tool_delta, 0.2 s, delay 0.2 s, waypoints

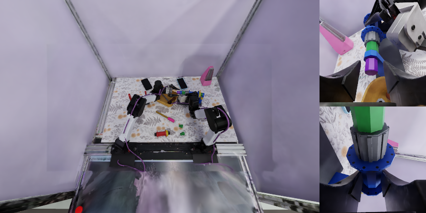R 287 834 615, 9 26 96, 3 -97 26, 34. L 146 827 628, 99 -1 -13, -11 49 -87, 48. Camera 958, -2 86 51, 100 2 0

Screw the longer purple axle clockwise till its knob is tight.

R500500501500500500466 L494499497499500401499
